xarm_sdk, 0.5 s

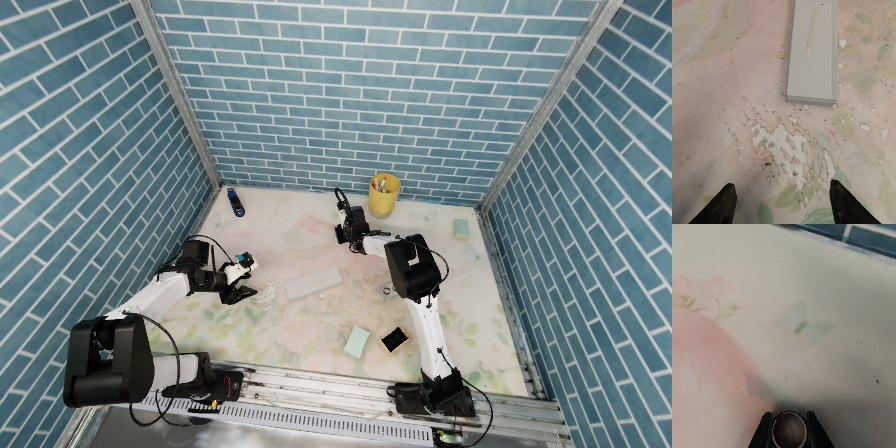R 558 -41 13, 70 35 -62, 46 -89 1, 22. L 260 227 89, 34 -61 -71, -86 -51 2, 60. Camera -122 -42 861, 64 2 -77, 5 -100 2
right.set_servo_cartesian([557.8, -41.1, 13.5, 179.0, -51.4, 27.9])
right.set_gripper_position(199)
left.set_servo_cartesian([260.0, 227.4, 88.7, 178.2, -44.4, -58.0])
left.set_gripper_position(549)

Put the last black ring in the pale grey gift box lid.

right.set_servo_cartesian([557.2, -40.3, 19.7, 179.9, -51.9, 27.5])
right.set_gripper_position(165)
left.set_servo_cartesian([260.0, 227.3, 88.8, 178.2, -44.4, -58.0])
left.set_gripper_position(544)
